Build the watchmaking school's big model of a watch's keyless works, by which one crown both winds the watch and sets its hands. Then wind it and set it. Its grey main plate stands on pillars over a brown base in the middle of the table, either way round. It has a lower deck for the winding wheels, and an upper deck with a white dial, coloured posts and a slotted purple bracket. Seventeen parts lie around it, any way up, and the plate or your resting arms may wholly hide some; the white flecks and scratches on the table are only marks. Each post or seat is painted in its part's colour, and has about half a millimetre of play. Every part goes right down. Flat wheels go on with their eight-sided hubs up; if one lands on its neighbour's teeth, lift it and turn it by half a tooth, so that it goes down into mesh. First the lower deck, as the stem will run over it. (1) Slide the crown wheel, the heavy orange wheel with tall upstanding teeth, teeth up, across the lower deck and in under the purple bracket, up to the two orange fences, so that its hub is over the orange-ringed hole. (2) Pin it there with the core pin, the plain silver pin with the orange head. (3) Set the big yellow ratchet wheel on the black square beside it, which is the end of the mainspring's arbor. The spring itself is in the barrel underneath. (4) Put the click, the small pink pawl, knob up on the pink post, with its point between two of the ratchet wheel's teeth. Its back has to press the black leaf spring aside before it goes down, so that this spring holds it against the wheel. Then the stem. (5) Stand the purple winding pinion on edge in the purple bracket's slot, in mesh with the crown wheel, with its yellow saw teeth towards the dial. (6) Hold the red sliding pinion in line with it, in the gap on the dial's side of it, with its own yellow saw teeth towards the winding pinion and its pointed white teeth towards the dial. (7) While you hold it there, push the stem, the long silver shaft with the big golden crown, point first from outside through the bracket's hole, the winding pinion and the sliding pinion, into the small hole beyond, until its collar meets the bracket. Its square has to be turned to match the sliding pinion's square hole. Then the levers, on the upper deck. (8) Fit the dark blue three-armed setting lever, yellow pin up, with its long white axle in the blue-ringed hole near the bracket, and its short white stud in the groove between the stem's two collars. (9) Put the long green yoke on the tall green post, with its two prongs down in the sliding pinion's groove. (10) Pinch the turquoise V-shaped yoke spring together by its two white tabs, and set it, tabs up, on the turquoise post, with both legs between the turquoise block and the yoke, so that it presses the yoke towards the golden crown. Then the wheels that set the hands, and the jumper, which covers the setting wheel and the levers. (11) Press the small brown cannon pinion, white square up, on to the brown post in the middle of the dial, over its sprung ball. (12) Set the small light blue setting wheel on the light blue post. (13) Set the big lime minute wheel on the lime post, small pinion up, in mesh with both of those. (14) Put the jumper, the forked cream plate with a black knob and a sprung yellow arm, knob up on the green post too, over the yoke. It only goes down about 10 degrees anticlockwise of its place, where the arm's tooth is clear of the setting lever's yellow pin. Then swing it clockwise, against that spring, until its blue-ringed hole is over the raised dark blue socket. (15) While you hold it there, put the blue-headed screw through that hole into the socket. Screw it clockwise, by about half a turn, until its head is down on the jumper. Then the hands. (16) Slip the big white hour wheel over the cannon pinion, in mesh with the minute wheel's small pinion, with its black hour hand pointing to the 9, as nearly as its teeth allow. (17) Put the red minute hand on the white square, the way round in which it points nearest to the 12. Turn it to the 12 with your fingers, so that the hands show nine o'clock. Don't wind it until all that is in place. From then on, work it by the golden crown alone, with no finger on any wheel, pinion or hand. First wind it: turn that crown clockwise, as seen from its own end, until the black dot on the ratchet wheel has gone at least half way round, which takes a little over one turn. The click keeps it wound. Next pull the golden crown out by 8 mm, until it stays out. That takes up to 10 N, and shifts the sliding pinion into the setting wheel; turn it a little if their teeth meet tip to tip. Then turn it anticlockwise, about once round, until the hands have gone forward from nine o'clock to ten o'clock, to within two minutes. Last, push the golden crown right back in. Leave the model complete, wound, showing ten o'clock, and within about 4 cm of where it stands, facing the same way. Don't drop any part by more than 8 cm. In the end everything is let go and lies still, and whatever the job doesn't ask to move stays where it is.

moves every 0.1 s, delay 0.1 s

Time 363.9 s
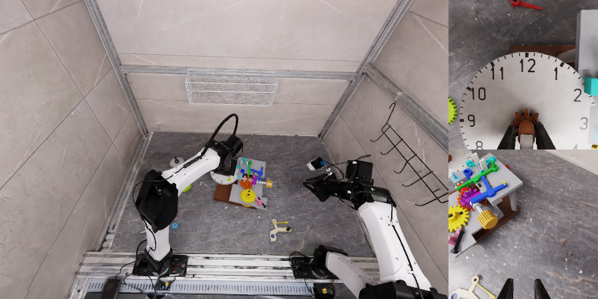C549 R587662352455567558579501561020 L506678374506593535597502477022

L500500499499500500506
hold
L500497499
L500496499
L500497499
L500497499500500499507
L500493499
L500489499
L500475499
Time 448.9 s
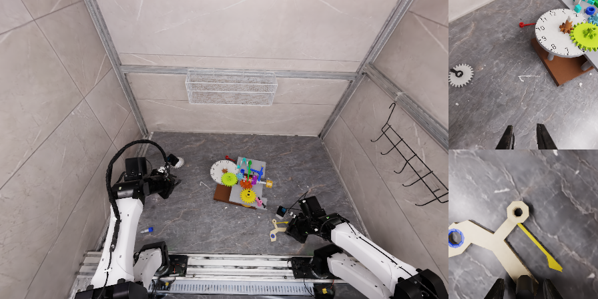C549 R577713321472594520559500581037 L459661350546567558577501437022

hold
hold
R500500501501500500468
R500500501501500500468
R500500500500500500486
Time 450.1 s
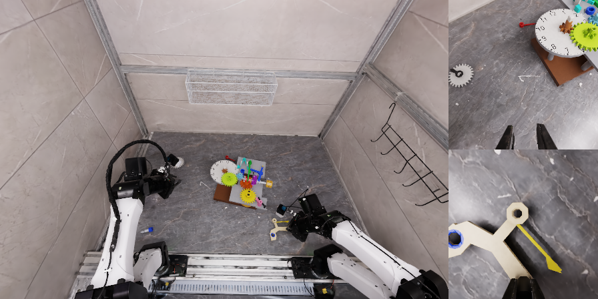C549 R574700326470593523560499580013 L459661350546567558577501437022

R488437526498507499490
R490444523496508498490
R488447528496508497490
R485449532497508497490
R482451539499509498490
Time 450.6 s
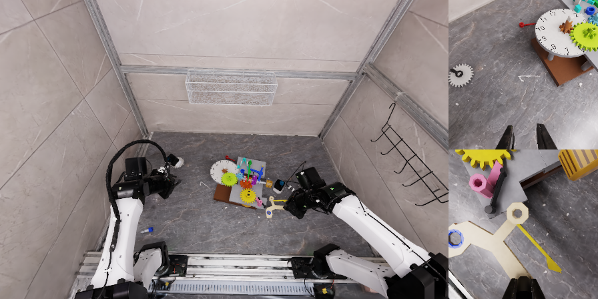C549 R567680338472593522565502576013 L459661350546567558577501437022

R480456542499509498490
R480460544499509498490
R479460545499508498490
R481469543500508498490
R482478539500507498490
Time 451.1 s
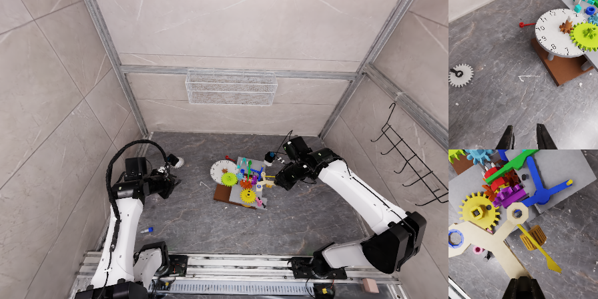C549 R557665358474594524571502570013 L459661350546567558577501437022

R485486533499506498490
R485496532499506498490
R487502530500505499490
R489505526501505499490
R490504523502504499490
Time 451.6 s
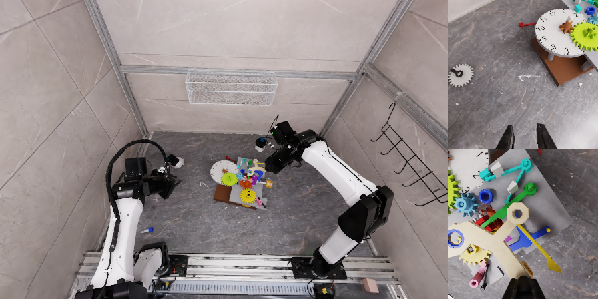C549 R551667370478595521575504566013 L459661350546567558577501437022

R491499522504503500490
R492498519505502501490
R495500515505502501490
R496501513505502500490
R497503511504502500490
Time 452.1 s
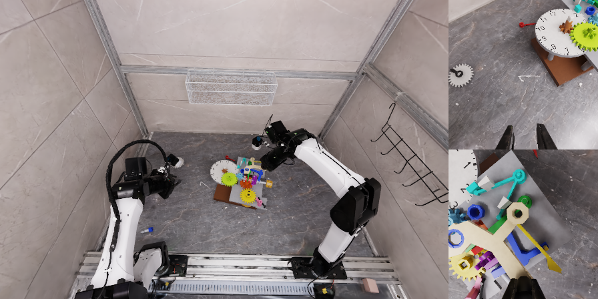C549 R549668375477594523577503564013 L459661350546567558577501437022

R498507509
R498510508
R498511508
R498508507
R499504506
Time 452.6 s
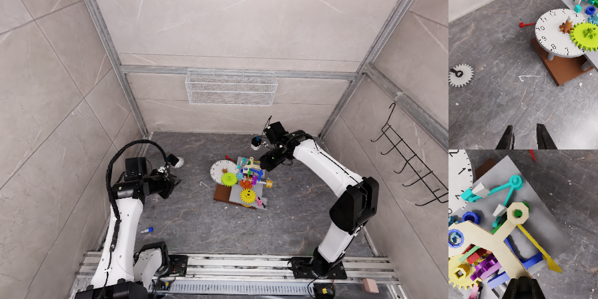C549 R548671376477594524577503564013 L459661350546567558577501437022

R499501506
R500501505
R500501505
R500501505
R500501504
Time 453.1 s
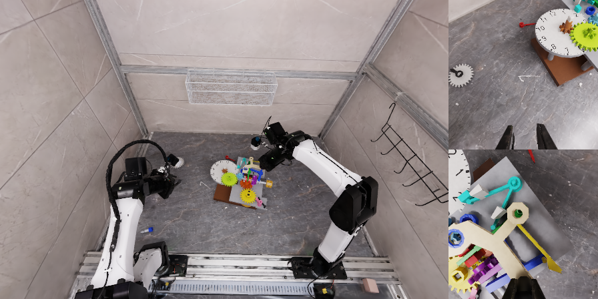C549 R548672377478594524577502564013 L459661350546567558577501437022

R500500503
R500499502
R499498501
R499498501
hold
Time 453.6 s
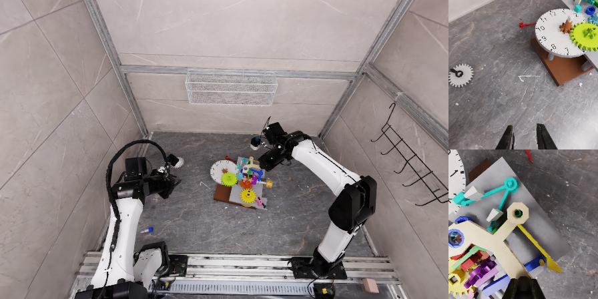C549 R548672377478594525577501563013 L459661350546567558577501437022

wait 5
R501498501
R501497502500498501490
R501497502
R501498501
R501501498
R501503498
R501505498498499500490
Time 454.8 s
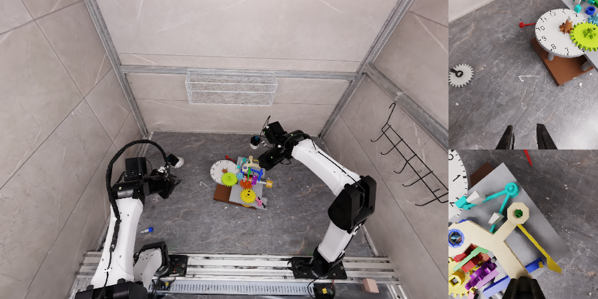C549 R548671378478594526577501564013 L459661350546567558577501437022

R501506498
R501507498497499500490
R501508498497499500490
R501507498497499500490
R501504497
R501503497
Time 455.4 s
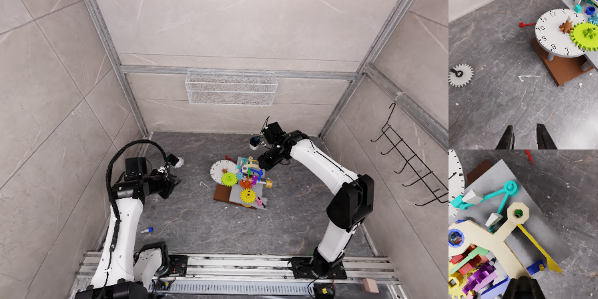C549 R547673378479595525577501564013 L459661350546567558577501437022

R501502497
R501502497
R501502497
R502502497
R502502498
R502502498
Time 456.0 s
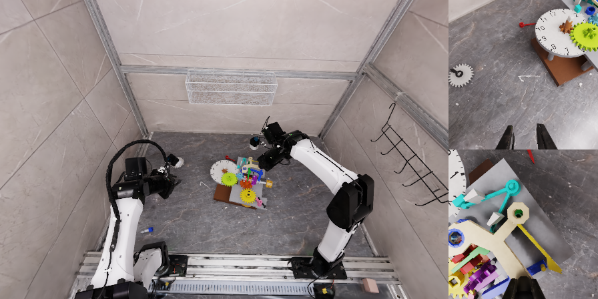C549 R548673378478595523577502564013 L459661350546567558577501437022

R501502498
R500502499
R500502499
R500502499
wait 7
R499500498500499500490
R498499496
R498498497
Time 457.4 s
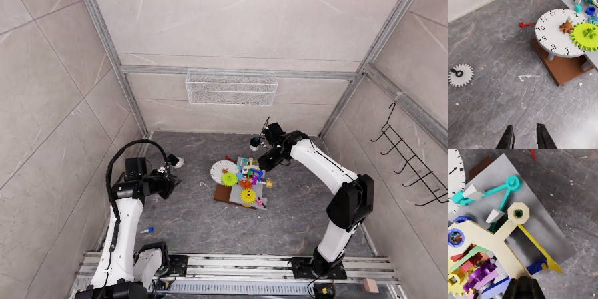C549 R548674377478595522576503564013 L459661350546567558577501437022

R499497499
R499496499
R499496499
R499496499
R499496499
R499496499
R499496499
R500496499
R500496499
R500497499
R500497499
R500497499
R500497499
R500497499
R501500500501499501490
R502503501502499502490
R502506502503500502490
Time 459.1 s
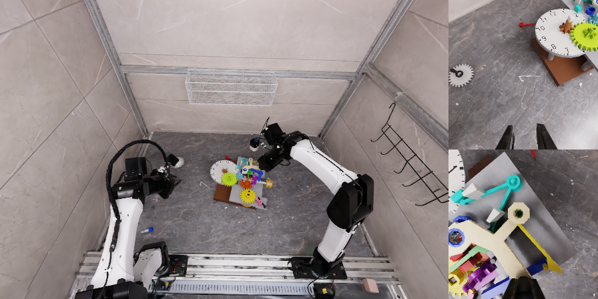C549 R548674377477594524576502565013 L459661350546567558577501437022

R502506502
R502508502
R502511502
R502510502
R502507502
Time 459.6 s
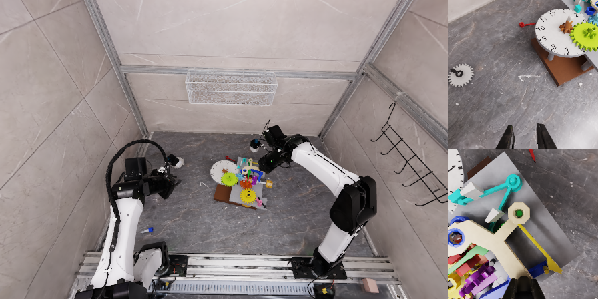C549 R548676377477594525576502565013 L459661350546567558577501437022

R502505502
R502504502
R502503502
R501502501
hold
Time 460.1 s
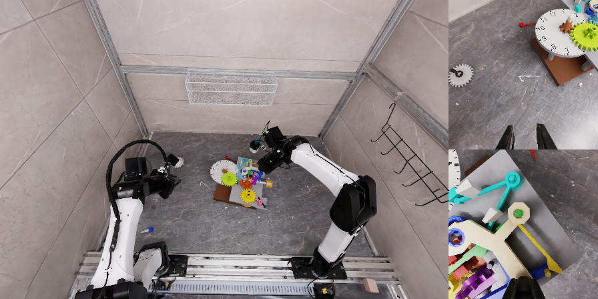C549 R548677377477594525576502565013 L459661350546567558577501437022

hold
hold
hold
hold
R500501500500500500514 L495507494497503506500
R500501501500500500511 L489515488493506513500
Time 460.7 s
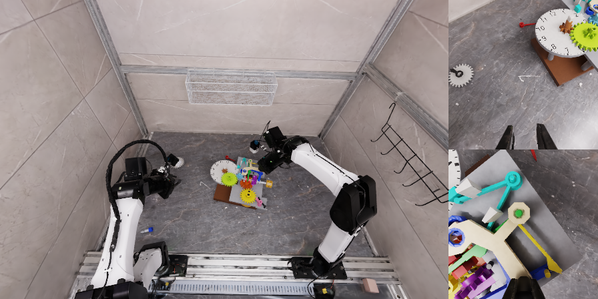C549 R548677377476594525576502565019 L458662350545569557577502436022

R500496501500500500508 L484522481490508518520
R500491502 L482525477488510520520
R500477502 L481527473488511521511
R499463502 L480528473487511522500
R499466504504500503500 L480528472487512522500
